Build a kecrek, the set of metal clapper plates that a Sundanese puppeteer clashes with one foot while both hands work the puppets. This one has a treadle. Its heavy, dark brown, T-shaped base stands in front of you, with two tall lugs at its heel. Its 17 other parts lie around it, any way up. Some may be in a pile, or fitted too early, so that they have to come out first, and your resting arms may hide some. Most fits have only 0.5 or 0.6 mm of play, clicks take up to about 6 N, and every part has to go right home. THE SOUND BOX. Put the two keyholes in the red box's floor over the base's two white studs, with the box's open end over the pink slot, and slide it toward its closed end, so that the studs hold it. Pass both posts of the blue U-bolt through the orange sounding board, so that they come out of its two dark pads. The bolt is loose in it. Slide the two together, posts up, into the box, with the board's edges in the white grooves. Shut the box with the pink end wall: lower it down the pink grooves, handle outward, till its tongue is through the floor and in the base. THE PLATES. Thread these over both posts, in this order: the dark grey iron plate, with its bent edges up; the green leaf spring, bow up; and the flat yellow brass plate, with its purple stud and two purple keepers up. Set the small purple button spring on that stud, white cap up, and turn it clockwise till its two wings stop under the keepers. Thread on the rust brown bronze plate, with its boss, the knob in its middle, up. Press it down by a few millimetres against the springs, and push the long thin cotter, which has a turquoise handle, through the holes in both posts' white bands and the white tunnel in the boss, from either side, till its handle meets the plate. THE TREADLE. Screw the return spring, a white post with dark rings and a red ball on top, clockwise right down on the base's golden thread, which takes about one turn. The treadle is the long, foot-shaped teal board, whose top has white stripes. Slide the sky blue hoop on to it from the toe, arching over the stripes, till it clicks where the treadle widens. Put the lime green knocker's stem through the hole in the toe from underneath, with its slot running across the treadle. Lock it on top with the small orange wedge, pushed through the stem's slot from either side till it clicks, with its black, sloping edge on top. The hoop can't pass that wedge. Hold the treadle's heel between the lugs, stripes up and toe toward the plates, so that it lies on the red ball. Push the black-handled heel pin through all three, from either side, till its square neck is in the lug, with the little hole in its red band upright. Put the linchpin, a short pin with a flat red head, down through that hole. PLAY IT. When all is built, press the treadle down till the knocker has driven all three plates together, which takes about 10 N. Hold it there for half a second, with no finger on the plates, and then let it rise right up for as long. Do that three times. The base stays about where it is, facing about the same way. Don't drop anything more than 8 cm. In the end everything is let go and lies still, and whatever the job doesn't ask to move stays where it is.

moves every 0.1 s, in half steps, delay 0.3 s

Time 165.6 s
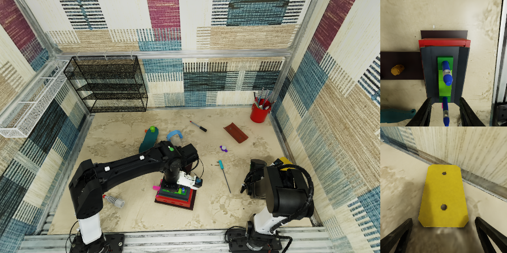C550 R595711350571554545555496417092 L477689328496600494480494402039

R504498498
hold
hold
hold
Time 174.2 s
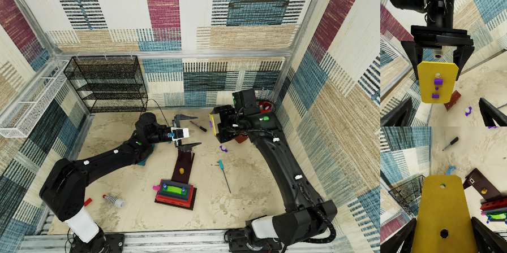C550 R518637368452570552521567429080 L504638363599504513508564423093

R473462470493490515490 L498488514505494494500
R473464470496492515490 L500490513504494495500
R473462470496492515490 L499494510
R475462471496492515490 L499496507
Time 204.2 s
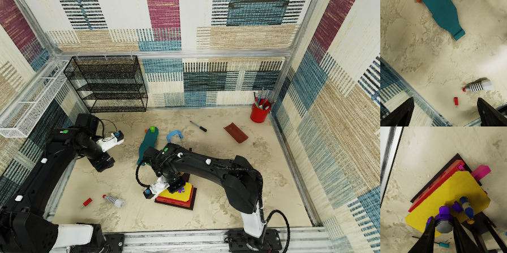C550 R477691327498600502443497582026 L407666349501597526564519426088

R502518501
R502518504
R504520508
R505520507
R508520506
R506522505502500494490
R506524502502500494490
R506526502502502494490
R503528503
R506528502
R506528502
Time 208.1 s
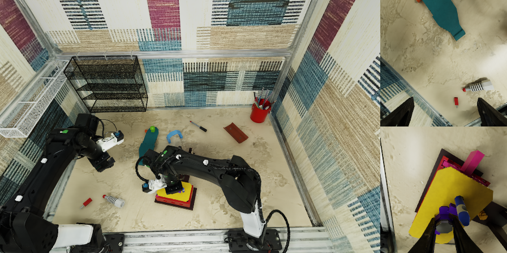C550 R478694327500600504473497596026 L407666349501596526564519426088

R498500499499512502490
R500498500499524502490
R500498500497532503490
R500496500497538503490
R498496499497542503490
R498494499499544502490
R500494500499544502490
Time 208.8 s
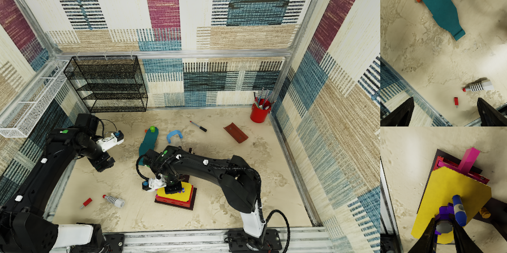C550 R478694327500600503483497598026 L407666349501596526564519426088

R500494500499544502490
R500494500500544503490
R500494500500544503490
R500494500500532503490
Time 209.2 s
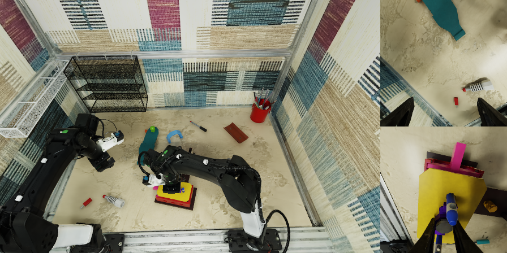C550 R478695327501600503503497600026 L407666349501596526564519426088

R500492500500520503490
R500492500502510501490
R500492500
R500492500
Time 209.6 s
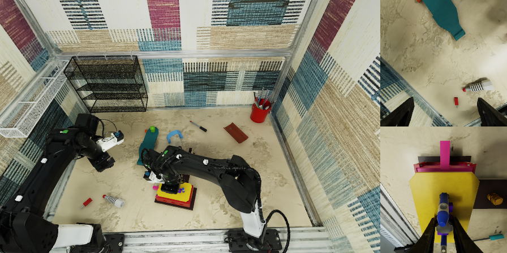C550 R478695327501600502521497598026 L407666349501596526564519426088

R500492500
R500492500
R500492500
R500492503
R500492503
R500492500
R500492500
R500492500
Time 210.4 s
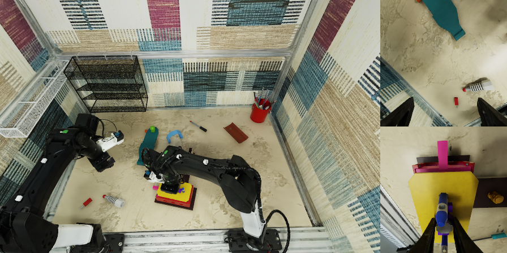C550 R478695327501600502524497597026 L407666349501596526564519426088

R500494500
R500494500
R500494500499500502514
R500496500499500502508
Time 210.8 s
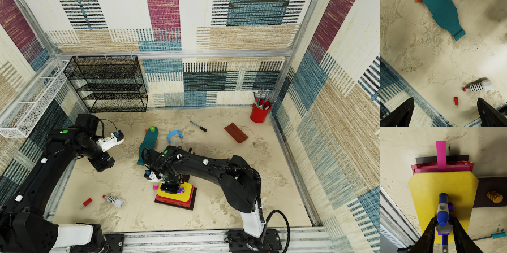C550 R478695328502600503525497597026 L407666349501596526564519426088

R498496499499500502506
hold
R500500500500492500500
R500500500500492500500
R500500500500494500500
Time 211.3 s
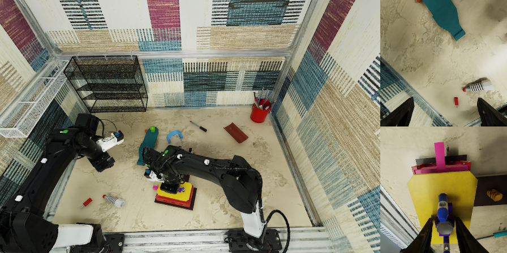C550 R478694327501600503528497596034 L407666349501596526564519426088

R503466503
R503432505
R510428535501502511500
R520442561502508520500
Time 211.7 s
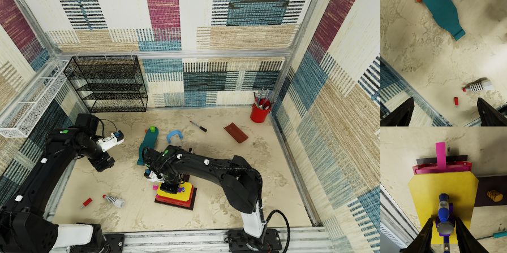C550 R478694327501600503527497596034 L407666349501596526564519426088

R535468571501512521500
R534486575502510523500
R526498571504508527500
R521502572507506529500
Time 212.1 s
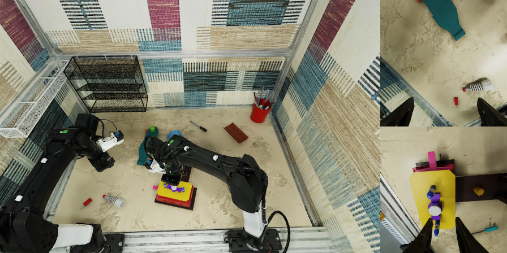C550 R480684334494600504530498595034 L407666349501596526564519426088

R518500575511508530540
R519496581514510533540
R519496583516510531540
R520496585517512530520
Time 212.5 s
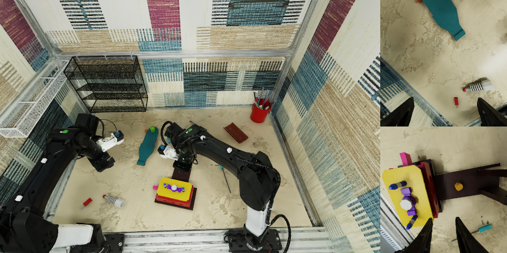C550 R488683346484599505539501592043 L407666349501596526564519426088

R523498585517512530511
R526498584518512528500
R530498582518514528500
R530496582521514528500
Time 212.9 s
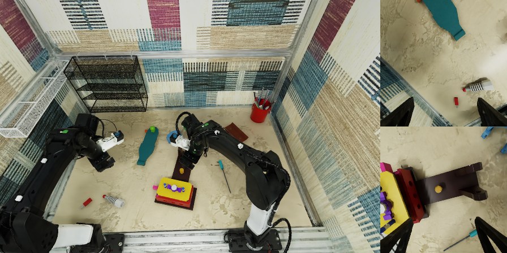C550 R494683357473596512547502589092 L407666349501596526564519426088

R533496582519516527500
R537496580521516525500
R540496580521516525500
R542500577519516524500
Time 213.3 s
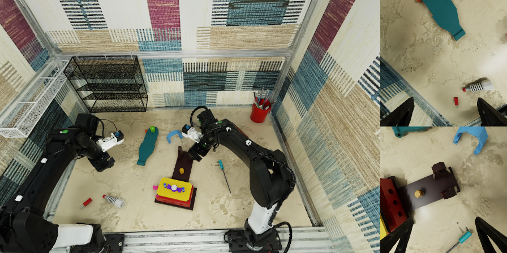C550 R503685370464591522557503582092 L407666349501596526564519426088

R544502576519516524500
R547504575520516522500
R549510572519516521500
R553516568517516520500
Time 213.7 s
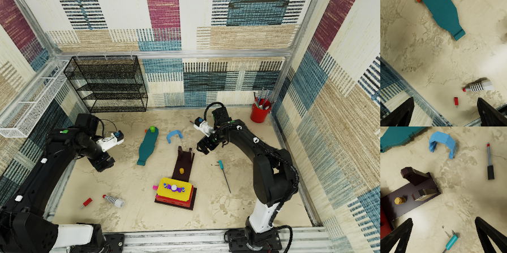C550 R511685379459586531565503576092 L407666349501596526564519426088

R557520566517514520500
R560528563516514518500
R563532558516512518500
R565532554519512518500
